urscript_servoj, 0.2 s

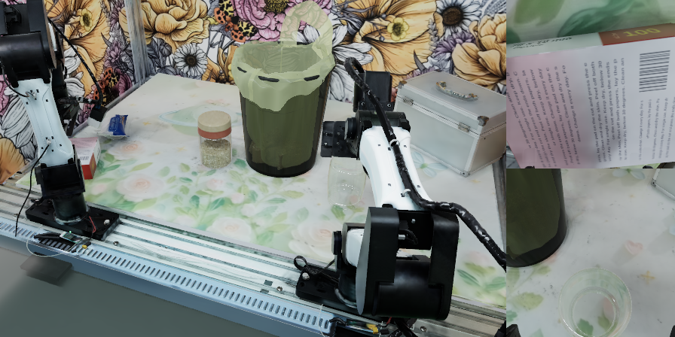R joints 15 33 33 -37 0 0, 227 -243 182, 77 21 -60, 26 -97 -1, 93. L joints 39 83 55 -63 -2 110, 177 451 79, -3 3 -100, -95 -32 2, 63. Camera -580 -327 668, 77 29 -57, 35 -94 0
servoj([0.2692, 0.5723, 0.5783, -0.6501, -0.0069, 0.0076]) # right
rq_move(4) # right
servoj([0.6723, 1.4509, 0.9585, -1.0991, -0.0360, 1.9128]) # left
rq_move(86) # left

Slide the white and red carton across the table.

servoj([0.2692, 0.5737, 0.5783, -0.6501, -0.0069, 0.0076]) # right
rq_move(1) # right
servoj([0.7610, 1.4360, 0.9220, -1.0374, -0.1272, 1.8900]) # left
rq_move(84) # left
